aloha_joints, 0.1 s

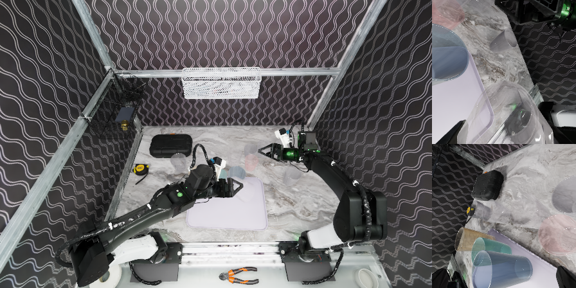R joints 1 86 61 -22 -52 16, 370 -168 212, 42 80 -44, 32 -58 -75, 93. L joints -51 65 45 -8 17 -49, 198 -12 229, 32 -84 -45, -36 -54 76, 70. Camera -123 58 881, 63 0 -77, -1 -100 -1
[-0.895, 1.128, 0.787, -0.137, 0.290, -0.853, 0.75, 0.014, 1.493, 1.072, -0.388, -0.910, 0.284, 0.99]

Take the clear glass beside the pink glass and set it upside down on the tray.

[-0.992, 1.207, 0.815, -0.193, 0.158, -0.767, 0.70, -0.034, 1.569, 1.168, -0.579, -0.840, 0.015, 1.00]
